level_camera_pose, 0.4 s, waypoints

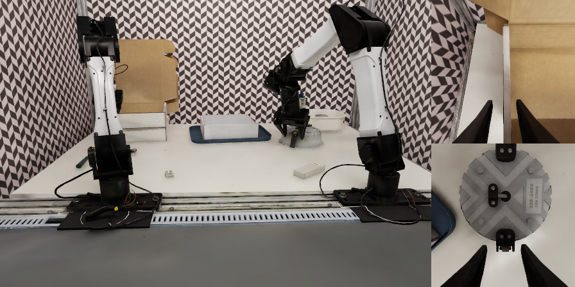R 266 290 1019, 21 93 31, 83 -1 -56, 53. L -391 243 1147, -7 84 54, 99 -1 14, 36. Camera 340, 0 30 95, 100 0 0
R566573505521593531583499444053 L402561537493584554599499514036

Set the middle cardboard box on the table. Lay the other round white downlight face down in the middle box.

R567574506522593529582499443054 L402559539492582556599500514035
